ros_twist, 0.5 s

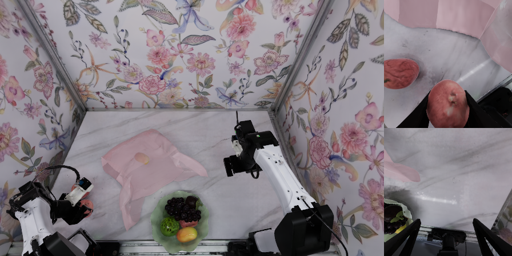R 254 -254 171, 15 2 -99, 18 -98 1, 92. L 143 346 80, 34 -28 -90, -54 -84 5, 53. Camera -127 -62 884, 64 -1 -77, 0 -100 1

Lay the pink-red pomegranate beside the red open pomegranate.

right_twist: {linear: {x: 0.000, y: 0.000, z: 0.000}, angular: {x: 0.00, y: 0.00, z: 0.00}}
right_gripper: {position: 0.092}
left_twist: {linear: {x: 0.003, y: 0.010, z: -0.054}, angular: {x: 0.00, y: -0.01, z: 0.08}}
left_gripper: {position: 0.047}
